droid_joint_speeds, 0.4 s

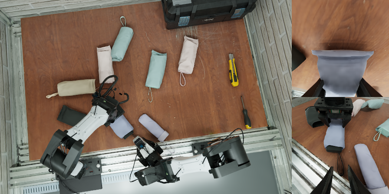R joints 101 95 39 -10 48 56, 67 17 56, 68 40 -62, 53 -85 4, 36. L joints -40 99 54 -45 -1 -71, 211 130 20, 0 1 -100, 52 -86 -1, 54. Camera 67 4 1193, 17 -3 -98, -15 -99 1

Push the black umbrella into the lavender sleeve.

[-0.14, 0.40, 0.07, 0.43, -0.04, -0.15, 0.77, 0.00, 0.00, 0.00, 0.00, 0.00, 0.00, 0.48]
